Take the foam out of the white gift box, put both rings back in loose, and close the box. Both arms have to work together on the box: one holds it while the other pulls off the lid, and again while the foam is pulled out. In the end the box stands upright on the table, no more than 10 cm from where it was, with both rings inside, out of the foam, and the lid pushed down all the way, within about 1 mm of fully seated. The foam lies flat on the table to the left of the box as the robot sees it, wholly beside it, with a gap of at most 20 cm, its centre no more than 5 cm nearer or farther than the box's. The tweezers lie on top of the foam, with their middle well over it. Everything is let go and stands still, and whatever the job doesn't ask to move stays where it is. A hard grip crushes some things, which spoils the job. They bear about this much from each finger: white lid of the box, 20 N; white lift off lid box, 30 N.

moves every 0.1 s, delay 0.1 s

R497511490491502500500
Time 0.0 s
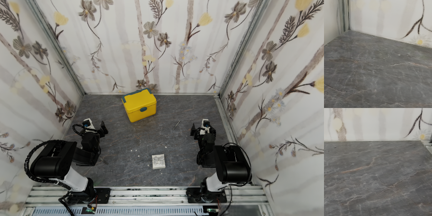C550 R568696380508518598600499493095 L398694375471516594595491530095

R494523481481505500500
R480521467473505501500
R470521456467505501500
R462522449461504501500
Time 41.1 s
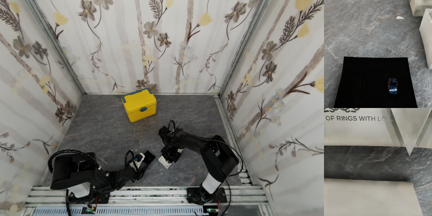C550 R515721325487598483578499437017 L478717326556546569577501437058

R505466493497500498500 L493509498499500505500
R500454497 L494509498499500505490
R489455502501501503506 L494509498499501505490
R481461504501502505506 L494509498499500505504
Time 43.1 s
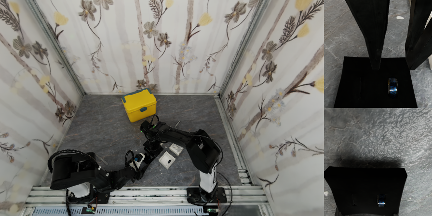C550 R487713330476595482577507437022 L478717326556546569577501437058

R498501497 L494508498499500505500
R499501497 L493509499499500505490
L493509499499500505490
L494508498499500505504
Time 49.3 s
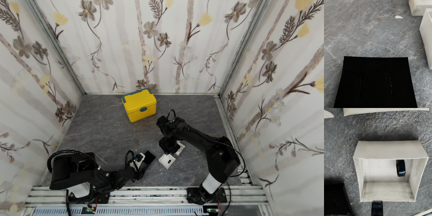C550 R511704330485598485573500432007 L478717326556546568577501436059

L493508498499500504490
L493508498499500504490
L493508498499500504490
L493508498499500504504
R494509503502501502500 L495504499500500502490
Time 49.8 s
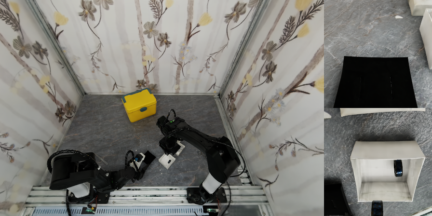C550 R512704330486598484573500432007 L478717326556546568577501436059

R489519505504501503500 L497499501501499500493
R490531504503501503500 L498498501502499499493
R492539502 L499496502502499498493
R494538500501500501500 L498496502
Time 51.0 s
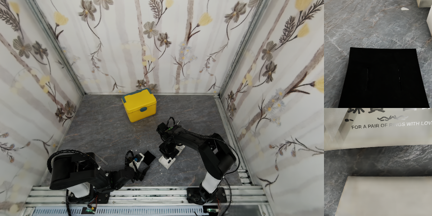C550 R511719330485598486573501432018 L475718325553551568577504437087

R506487488495500496500 L493471494499505502500
R507472490496500496500 L494466507499507496500
R505458495498500497500 L493466519500507493500
R506457507503498498540 L485468533500506492500
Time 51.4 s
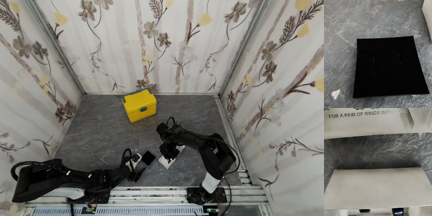C550 R512714328488598482573496432016 L468713326553557563574506433087

R510462514506496498540 L482468537501507492500
R521478525508495495540 L484464539503506490500
R530490535510494493540 L488461538506506490500
R534496539511495492531 L496457536509505490500
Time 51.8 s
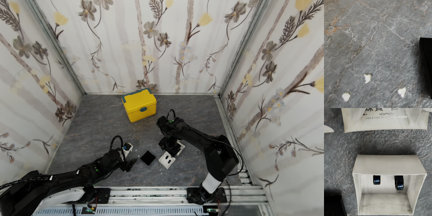C550 R514706333490599488575499434074 L456714336549563560577501436087

R532500539510495492512 L500452538513503489500
R526502533508495494500 L503451536515502489500
R521503529507496495500 L503454535515499490500
R514502523506497497500 L507457529515500491500
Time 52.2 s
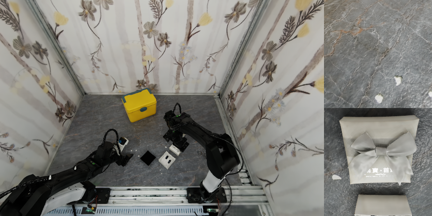C550 R526706344498600496576499435094 L450712342550564558577497437087

R508501518505498498500 L510457526516500492500
R503500513503499499500 L512458524516500492500
R501500511 L511458524516500492500
R500499509 L511458524516500492500
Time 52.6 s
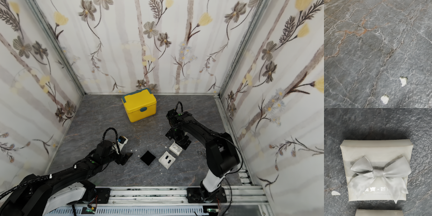C550 R528707347500600497577499436094 L450712343550564558577497436087

R499499508 L511457524516500491500
R499499508 L510461522515499492500
R499499508 L508468517513499493500
R499499507 L506477512510499495500
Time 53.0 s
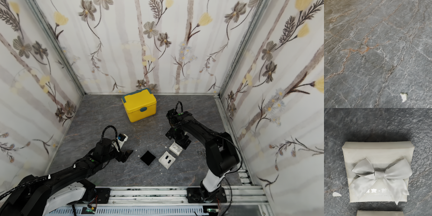C550 R528706348500600498577499436094 L451706346553558562577499436087

R500499505 L504484509507499496500
R500500502 L503489507505499497500
L501493505503499498500
L500497502
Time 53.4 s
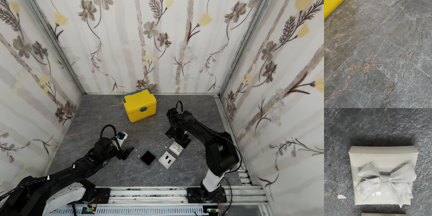C550 R528706349500600499577500436094 L452702348555552566577500436087

L500500501
hold
hold
L499502500
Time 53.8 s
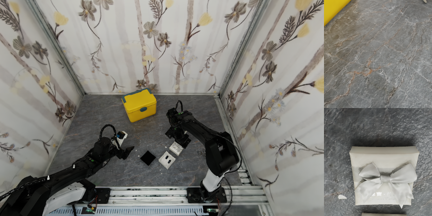C550 R528706349499600499577500436094 L453701349555551566577500436087

L499502499
L499502499
L500502499
L500502499
L500502499
L499502499
R500509502502499501500
R500517505504499502500
R503526503503499501500
R504528501
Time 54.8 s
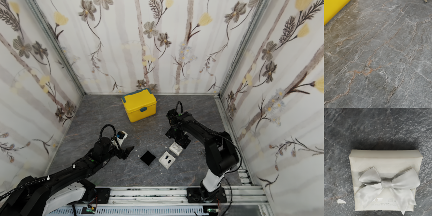C550 R528711349499600500577501437094 L453701349555551566577500436087

R502527502
R501526502
R500525502501500500500
R500525502
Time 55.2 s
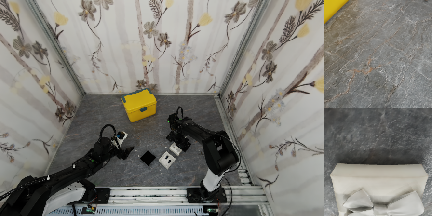C550 R529719348499600501577502437094 L452702348555552566577500436087

R500521502500500500500
R501517500499500500500
R501511500499500500495
R501507498499500500495
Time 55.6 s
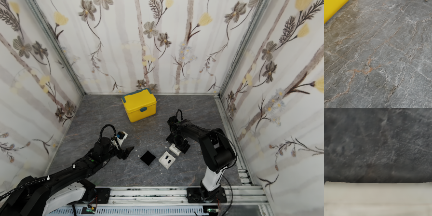C550 R530724349499600501577501437093 L452702348555552566577500436087

R501505497499500500494
R501504496499500499494
R501503496498500499494
R501503496498500499494
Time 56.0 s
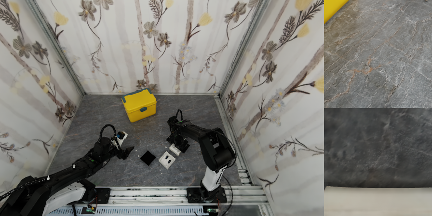C550 R529724349499600501577501437084 L452702348555552566577500436087

R501503496499500499494
R501502496499500500494
R501501497499500500494
R501500498499500500494
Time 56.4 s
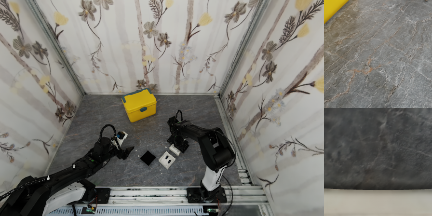C550 R530725349499600500577501437077 L452702348555552566577500436087

R501500498499500500494
R501500498
R501500498
R501500498
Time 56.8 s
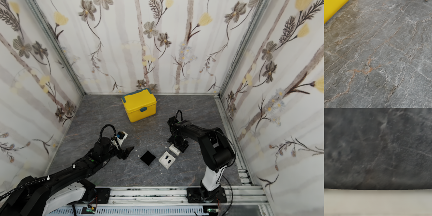C550 R530725349499600500577501437073 L452702348555552566577500436087

R500500498
R500500498
R500500498
R500500498
R503490492497500498500
R506481487494500497500
R506464486494500497500
R504448492497501498500
R497441502504502499500
R493443505507504499500
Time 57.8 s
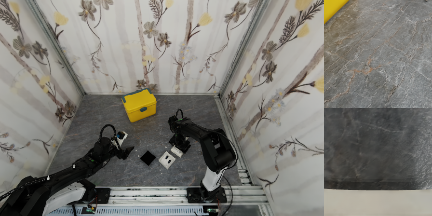C550 R532715344503600493577493437073 L452702348555552566577500436087

R487459496507506494500
R480472488507508490500
R470484478507508486500
R465490474507508485500
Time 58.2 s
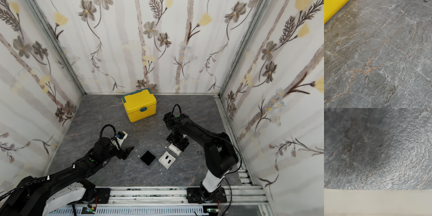C550 R527707341509599495575490435073 L452702348555552566577500436087

R465495476507508485500
R467499478506507486500
R473499484506506488500
R476497488506505491500
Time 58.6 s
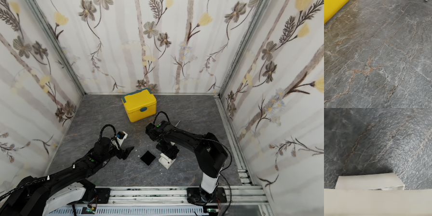C550 R515708329526597497573479435073 L452702348555552566577500436087

R482495494505503494500
R485495497504502496500
R491495501504501498500
R494495503504501499500
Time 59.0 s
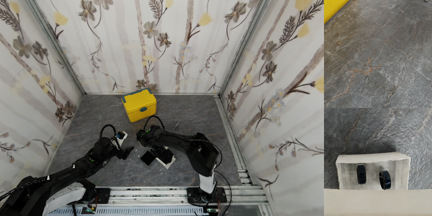C550 R510708326530595498571476434073 L452702348555552566577500436087

R496495504504501500500
R496495505504501500500
R496495505504501500500
R496495505503501500500
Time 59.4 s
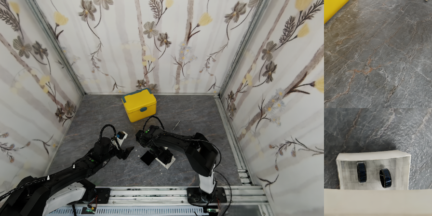C550 R510708326531595499571476433073 L452702348555552566577500436087

R496495504
R497497503
hold
hold
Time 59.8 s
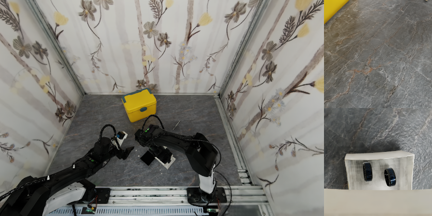C550 R509707327530595501570478432073 L452702348555552566577500436087

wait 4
R499505499
R499510499500499500500
R499515499
R500520499
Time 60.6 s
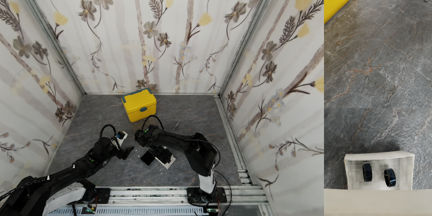C550 R509707327531595501570478432073 L452702348555552566577500436087

R501521499
R500520500
R499516501
R500513501
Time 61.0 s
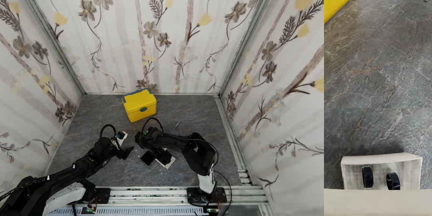C550 R509712327531595500570477433073 L452702348555552566577500436087

R502510500
R504508500
R508506500
R510505501
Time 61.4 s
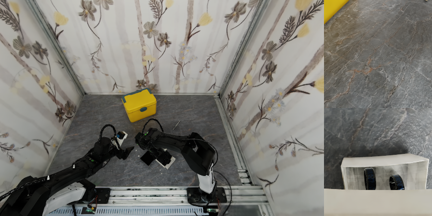C550 R510714327531595500570477433073 L452702348555552566577500436087

R512504501
R511501502
R511499503502499503500
R511498504502499504500
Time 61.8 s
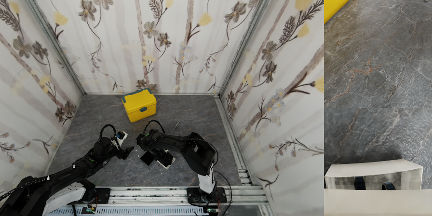C550 R512715326533594500570475433073 L452702348555552566577500436087

R511499503501499506500
R511499503501499507500
R510500503501499509500
R508501502500499511500
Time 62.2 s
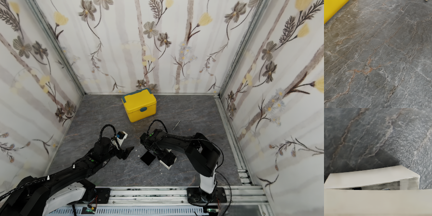C550 R516715327531595501571478433073 L452702348555552566577500436087

R505502502500499513500
R503503501500499514500
R502504501500499515500
R500504501500499516500
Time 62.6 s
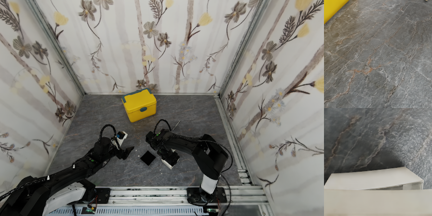C550 R519716327523597500572483432073 L452702348555552566577500436087

R499504501500498516500
R498504502500498516500
R497504501500498515500
R496505501500498514500
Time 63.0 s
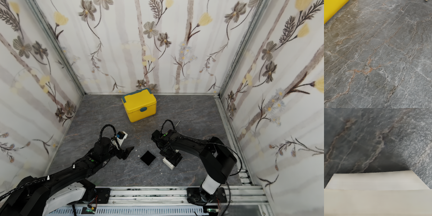C550 R520718327511599500573492432073 L452702348555552566577500436087

R496506501500498512500
R495507501500498511500
R494507502501498510500
R495509502501498508500
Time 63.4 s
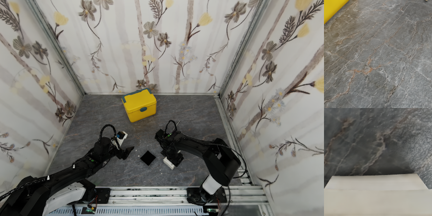C550 R520719327505600499574495432073 L452702348555552566577500436087

R495510501501499507500
R496511501501499506500
R495510501501499505500
R495510501501499505500
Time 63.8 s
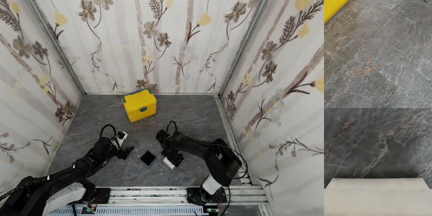C550 R520720327503600499574497433073 L452702348555552566577500436087

R496510501500499504500
R496510501500499504500
R496509500500499504500
R496509500500499504500
R497509500500499504500
R497509500500499504500
R497509500500499504500
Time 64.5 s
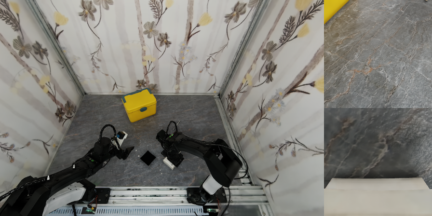C550 R520720327502600499574498433073 L452702348555552566577500436087

R497509500500499503500
R496509500500499503500
R496509500500499503500
R497509500
R497508501
R497508501500499503518
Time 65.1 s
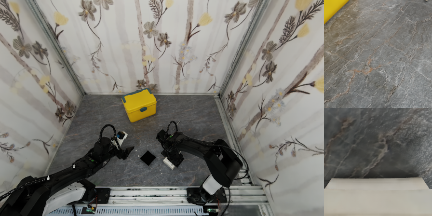C550 R520720327502600499574498433073 L452702348555552566577500436087

R497508500500499503518
R497506500500499503511
R496501502
R497498503
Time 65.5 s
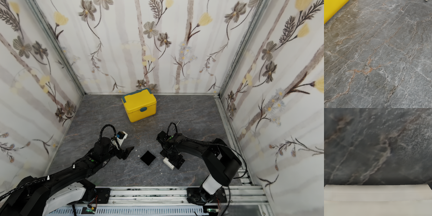C550 R519723327500600499575500433090 L452702348555552566577500436087

R499498502
R505487496498500498500
R510477490496500496500
R509460491496500496500
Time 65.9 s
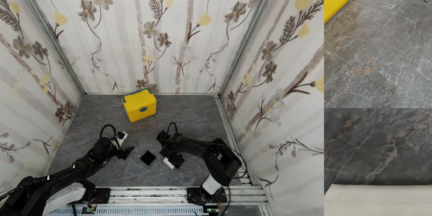C550 R520722326501600497575498434090 L452702348555552566577500436087

R505446495
R501446504500498500495
R502453509501497501495
R506470522501495500493
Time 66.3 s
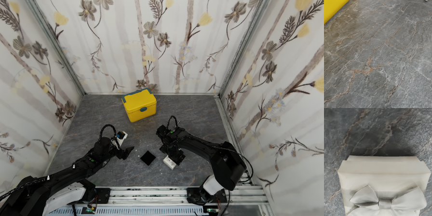C550 R519709328499600499575500434087 L452702348555552566577500436087

R508480534501494501493
R511489551501493501493
R513495562501492501493
R514498567501492501493
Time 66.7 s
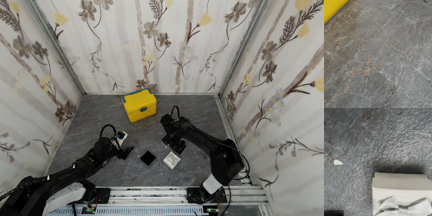C550 R522704344497600501576503435076 L452702348555552566577500436087

R513497568501493502493
R512496566501493502493
R511496563500494502493
R510497556500494501493
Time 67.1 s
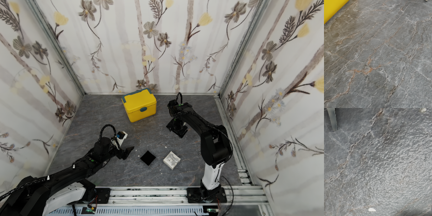C550 R527704368495600503578506437065 L452702348555552566577500436087

R509498550500495501493
R507500542500496501493
R506502537501497501493
R503508526501498501493
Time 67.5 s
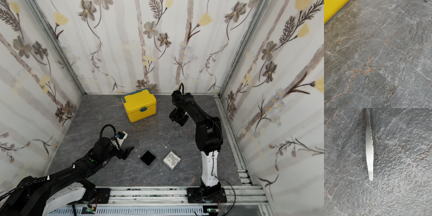C550 R530704385493600506579509440055 L452702348555552566577500436087

R501513518500499501493
R500514508499499500493
R499513505499500500493
R499507504500500500493
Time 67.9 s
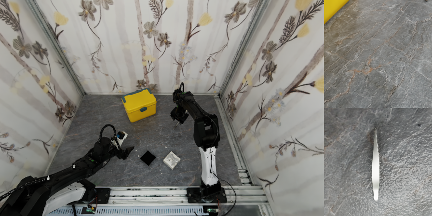C550 R531708388493600504580508440046 L452702348555552566577500436087

R499504503501500500493
R499505502500500500493
R499505501500500500494
R500504501
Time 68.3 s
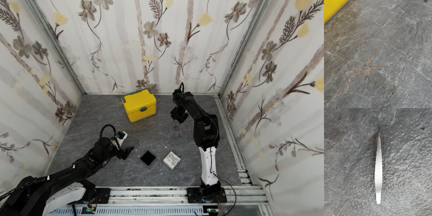C550 R531708389493600505580509440035 L452702348555552566577500436087

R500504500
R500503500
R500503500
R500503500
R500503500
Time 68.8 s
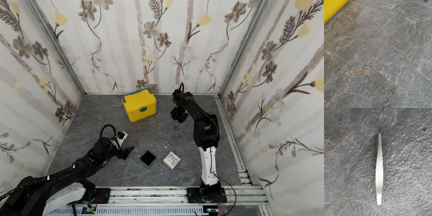C550 R531709389493600505580509440035 L452702348555552566577500436087

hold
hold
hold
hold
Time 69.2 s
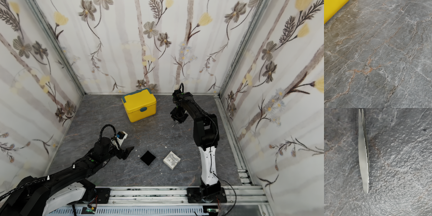C550 R531710389493600505580509440035 L452702348555552566577500436087

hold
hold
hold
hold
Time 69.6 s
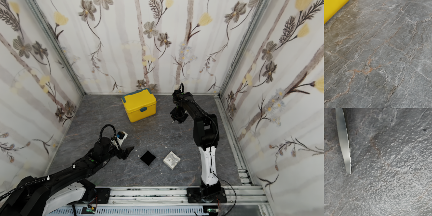C550 R531710389493600505580509440035 L452702348555552566577500436087

hold
R501503511503500498500
R502507523506499495500
R502512537510499493500
R502513548513499492500
R500512547513499493500
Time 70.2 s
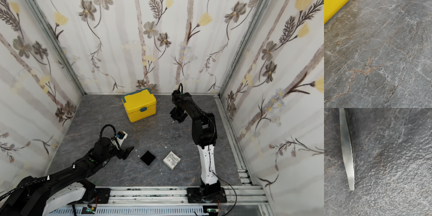C550 R531715396497600509580508441035 L452702348555552566577500436087

R499510543513499494500
R498511532510499495500
R498512524508499496500
R498513516506499498500
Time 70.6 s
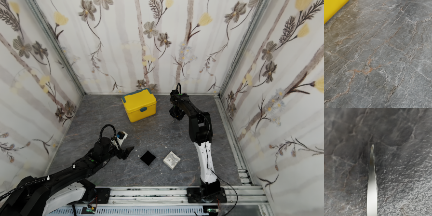C550 R532721404501599515581508442035 L452702348555552566577500436087

R499514512505499498500
R500513506503500498500
R501515501
R501512500
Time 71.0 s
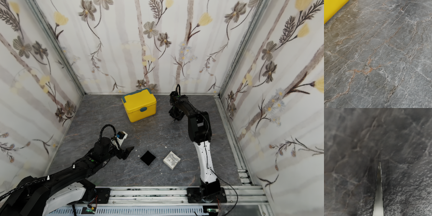C550 R531724406501598517581509442035 L452702348555552566577500436087

R501512500
R501512500
R502512500
R502512500
